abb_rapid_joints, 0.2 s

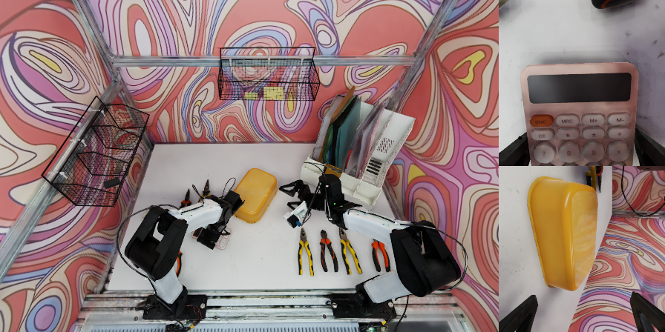R joints 20 87 41 13 -35 -110, 342 -79 128, 46 77 -45, 23 38 89, 89. L joints -32 98 53 -48 -21 -100, 252 214 15, 15 32 -94, 92 -38 2, 90. Camera -120 59 885, 63 0 -78, -1 -100 -1
T_ROB_R: MoveAbsJ [20.3,87.2,41.1,12.8,-34.6,-109.7], vmax, fine, tool0;
T_ROB_R: g_MoveTo 89.5;
T_ROB_L: MoveAbsJ [-32.3,97.8,53.4,-48.5,-20.9,-99.7], vmax, fine, tool0;
T_ROB_L: g_MoveTo 90.0;

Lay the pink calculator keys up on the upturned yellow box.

T_ROB_R: g_MoveTo 90.7;
T_ROB_L: MoveAbsJ [-32.0,99.7,55.4,-49.8,-20.1,-99.8], vmax, fine, tool0;
T_ROB_L: g_MoveTo 90.8;
